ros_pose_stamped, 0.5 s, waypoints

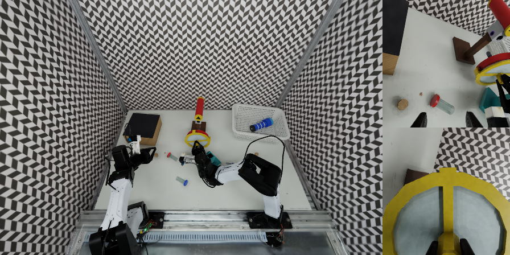R 361 37 120, 97 16 -16, 10 30 95, 22. L 297 279 170, 79 -45 -42, -19 -83 52, 41. Camera -118 68 881, 62 0 -79, 0 -100 0
right_pose: {position: {x: 0.3610, y: 0.0374, z: 0.1197}, orientation: {x: 0.406, y: 0.643, z: 0.432, w: 0.486}}
right_gripper: {position: 0.0218}
left_pose: {position: {x: 0.2967, y: 0.2787, z: 0.1697}, orientation: {x: 0.842, y: 0.040, z: 0.455, w: 0.287}}
left_gripper: {position: 0.0407}

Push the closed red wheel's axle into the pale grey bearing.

right_pose: {position: {x: 0.3668, y: 0.0453, z: 0.1670}, orientation: {x: 0.418, y: 0.590, z: 0.492, w: 0.485}}
right_gripper: {position: 0.0000}
left_gripper: {position: 0.0411}
